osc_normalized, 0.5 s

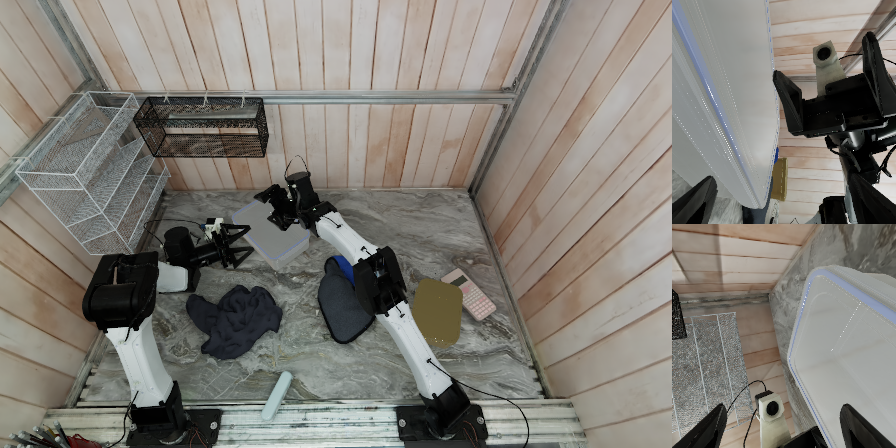R 552 143 138, 42 81 -42, -22 -35 -91, 78. L 453 186 111, 50 -86 -11, 3 -10 99, 96. Camera -122 -64 890, 63 -1 -78, -1 -100 0

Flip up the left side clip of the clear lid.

[-0.056, 0.077, -0.100, 0.011, 0.000, 0.052, -0.62, 0.000, -0.038, -0.019, -0.011, 0.012, -0.021, -1.00]
